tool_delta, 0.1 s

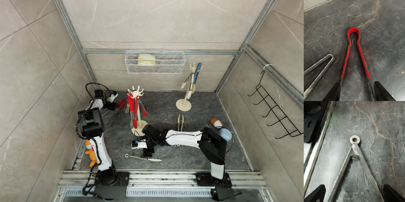R -65 820 269, -61 78 -14, -21 1 98, 85. L -303 818 638, 33 78 54, 86 -2 -50, 49. Camera 885, 1 77 64, 100 -1 0

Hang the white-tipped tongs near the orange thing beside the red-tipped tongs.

R497503525499501500502 L500500500500500500501
